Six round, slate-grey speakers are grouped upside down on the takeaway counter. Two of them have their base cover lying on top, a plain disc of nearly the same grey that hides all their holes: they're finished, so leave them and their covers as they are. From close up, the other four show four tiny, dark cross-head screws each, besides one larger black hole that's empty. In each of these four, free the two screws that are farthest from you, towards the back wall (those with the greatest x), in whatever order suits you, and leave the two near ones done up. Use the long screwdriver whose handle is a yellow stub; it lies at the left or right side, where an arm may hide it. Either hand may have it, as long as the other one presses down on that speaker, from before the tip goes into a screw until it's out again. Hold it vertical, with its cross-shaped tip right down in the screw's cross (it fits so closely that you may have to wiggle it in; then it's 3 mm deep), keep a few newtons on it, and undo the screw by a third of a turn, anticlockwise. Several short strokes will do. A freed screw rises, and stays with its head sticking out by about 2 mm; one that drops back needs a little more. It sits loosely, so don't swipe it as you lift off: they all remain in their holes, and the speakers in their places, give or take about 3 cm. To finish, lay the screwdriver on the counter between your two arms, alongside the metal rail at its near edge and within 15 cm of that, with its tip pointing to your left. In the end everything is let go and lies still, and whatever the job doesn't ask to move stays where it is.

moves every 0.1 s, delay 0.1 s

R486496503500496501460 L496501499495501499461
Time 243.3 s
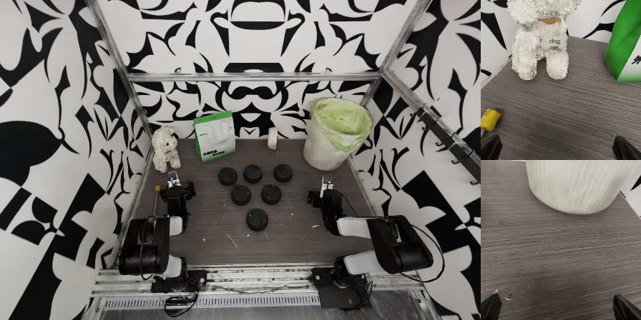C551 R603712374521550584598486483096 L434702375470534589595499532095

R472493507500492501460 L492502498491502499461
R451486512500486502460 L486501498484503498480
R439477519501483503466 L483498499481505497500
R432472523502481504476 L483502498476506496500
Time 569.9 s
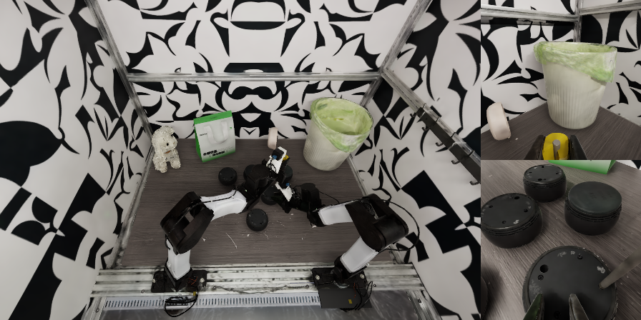C551 R543714368430548552561502580022 L551658379566496575575500434022

R509514493494502496500 L500504500
R509514493494502496500 L500504500
R509514493494502496500 L500504500
R509514493494502496500 L500504500
R509514493494502496500 L500503500
R509514493494502496500 L501504500
R510514493494502496500 L500503500
R509514493494502496500 L501503500
R509515492494502496500 L501503500
R509514492494502496500 L500503500
R509514493494502496500 L500503500
R509514492494502496500 L500503500
R509514492494502496500 L500503500
R509514493494502496500 L500503500
R509514493494502496500 L501503500
R509514493494502496500 L500485499503501497490
R509514493494502496500 L500467498506501493490
R509514493494502496500 L500468498506501493490
R509514493494502496500 L500468499506500493490
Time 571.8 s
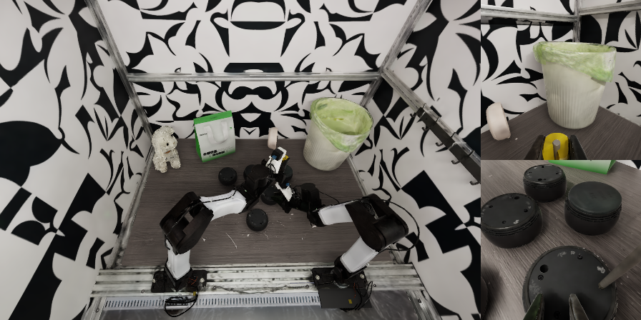C551 R543714368430548552561502580022 L551658378566496575575500434022

R509514493494502496500 L500469498506500493490
R509514493494502496500 L500469498506500493490
R509514493494502496500 L500469499506500493490
R509514493494502496500 L500469499506500493490
R509514493494502496500 L498472497505500495490
R509514493494502496500 L496476495503499497490
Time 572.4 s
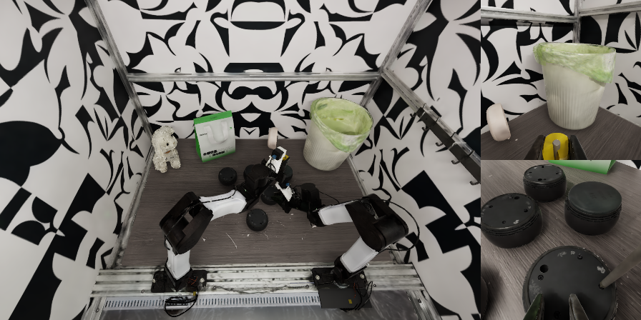C551 R543714368430548552561502580022 L551655378566494575575500434022

R510514493494502496500 L496486495
R509514493494502496500 L498498496
R509514492494502496500 L500509499
R509514492494502496500 L501514499499499502490
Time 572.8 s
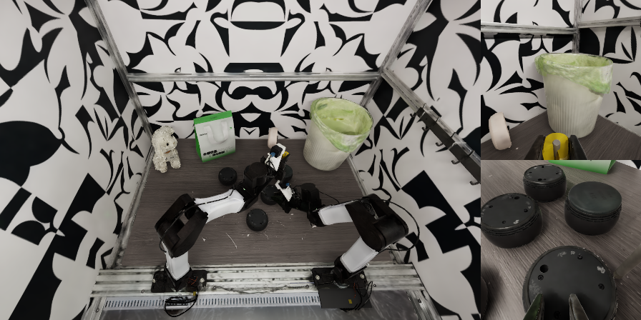C551 R543714368430548552561502580022 L549650377566491575575500434022

R509514493494502496500 L501517499
R509514492494502496500 L501518498
R509514492494502496500 L500517499
R509514493494502496500 L501515500
R509514493494502496500 L501512500
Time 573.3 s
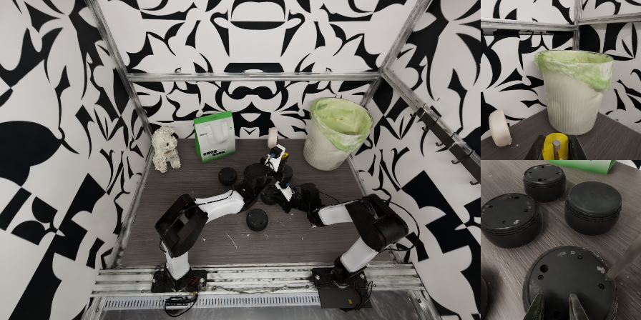C551 R543714368430548552561502580022 L549652377566492575575500434022

R509514493494502496500 L501511500
R509514493494502496500 L501511500
R510514493494502496500 L501511500
R509514493494502496500 L501511500
R509514492494502496500 L502509500
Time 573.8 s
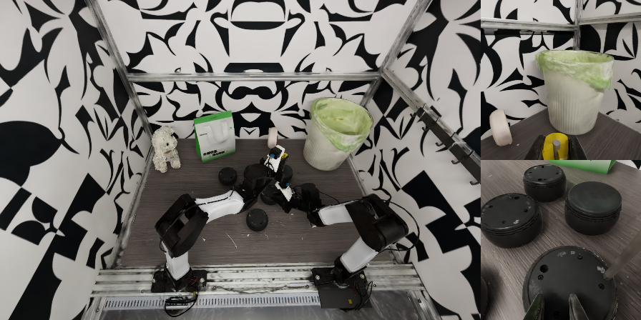C551 R543714368430548552561502580022 L549653377565492575576500435022

R509514492494502496500 L503508500
R510514493494502496500 L503507500
R509514493494502496500 L502504500
R509514492494502496500
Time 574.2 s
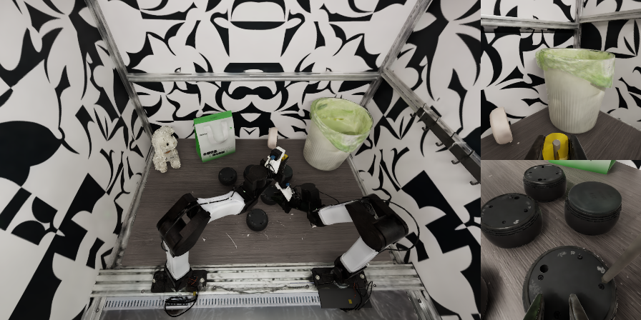C551 R543714368430548552561502580022 L549655377565493576576501435022

R509514492494502496500
R509514493494502496500
R509514492494502496500 L500502502
R509514492494502496500 L500504503
R509514493494502496500 L500505504
R509514493494502496500 L501506504
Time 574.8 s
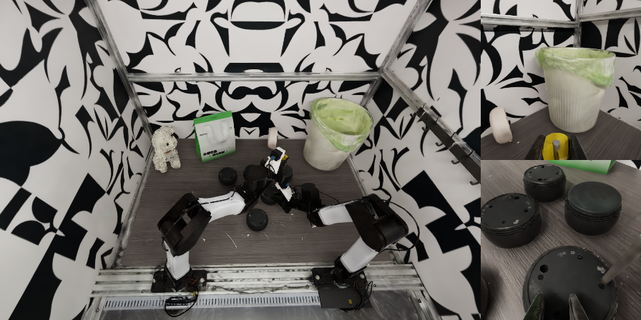C551 R543714368430548552561502580022 L550656377565493576576501435022

R509514493494502496500 L500504503
R509514493494502496500 L500502502
R510514493494502496500
R509514493494502496500 L499499501
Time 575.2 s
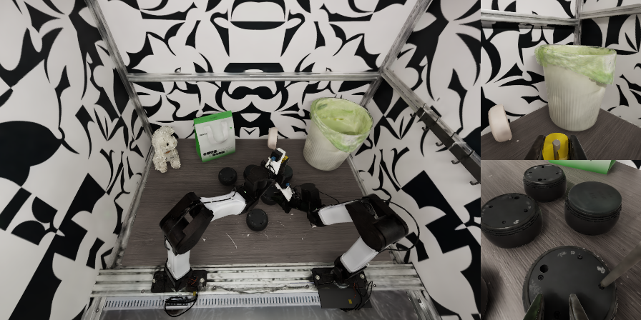C551 R543714368430548552561502580022 L550657378565493576576501435022

R509514492494502496500 L499499502
R509514492494502496500 L499500502
R509514493494502496500 L499502501
R509514493494502496500 L500504501
R509514492494502496500 L500516501497500504490
R509514493494502496500 L501526502494500507490
